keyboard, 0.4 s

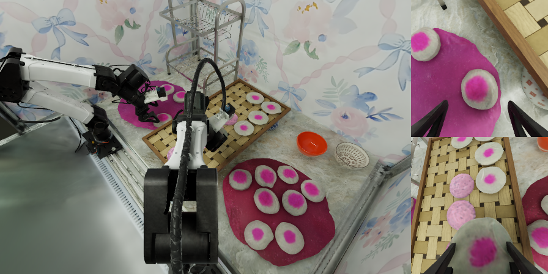R 34 537 431, 39 77 51, 64 18 -75, 67. L -219 607 614, 50 85 18, 19 9 -98, 92. Camera 672, 0 79 62, 100 0 0

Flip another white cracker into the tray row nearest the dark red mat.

R> d1 f2 k1 x13 L> a1 f5 s1 j1
